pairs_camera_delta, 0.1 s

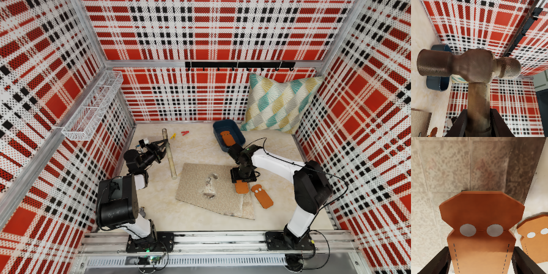R 184 230 869, 0 66 76, 100 -5 4, 64. L -195 31 837, 64 -59 49, -6 -67 -74, 21. Camera 884, 1 -64 -76

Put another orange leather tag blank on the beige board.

R: position x=-72 y=-23 z=+14 rotation rx=-0.1 ry=+14.7 rz=+17.5 grip=-5 | L: position x=+0 y=+0 z=+0 grip=-21
